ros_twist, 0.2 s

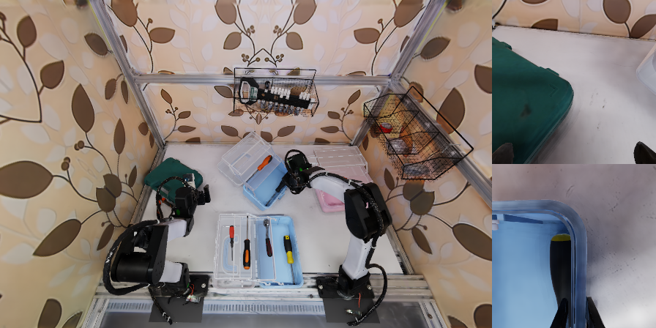R 427 -139 58, 45 13 -88, -57 -71 -40, 9. L 374 292 95, 91 -1 -41, 3 -100 9, 93. Camera -130 60 882, 64 1 -77, 1 -100 0

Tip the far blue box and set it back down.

right_twist: {linear: {x: 0.012, y: 0.012, z: 0.001}, angular: {x: -0.34, y: 0.28, z: 0.03}}
right_gripper: {position: 0.000}
left_twist: {linear: {x: 0.000, y: 0.000, z: 0.000}, angular: {x: 0.00, y: 0.00, z: 0.00}}
left_gripper: {position: 0.093}
